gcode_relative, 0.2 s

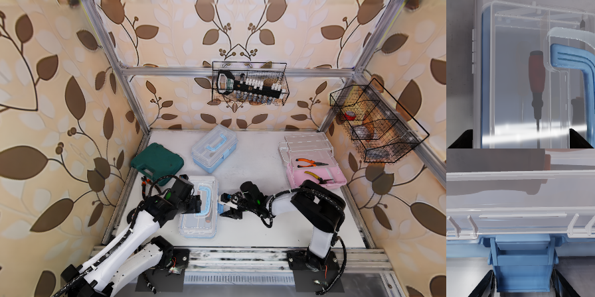R 202 67 29, 3 85 -52, 100 -4 -1, 47. L 188 204 128, 45 -18 -87, -2 -98 19, 77. Camera -130 60 882, 64 1 -77, 1 -100 0

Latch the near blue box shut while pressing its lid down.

T1 G91 G1 X0.0 Y-4.2 Z5.3 A-4.9 B0.1 C-0.3 S44.4
T2 G91 G1 X0.0 Y0.3 Z-0.1 A-0.1 B0.0 C0.2 S63.4
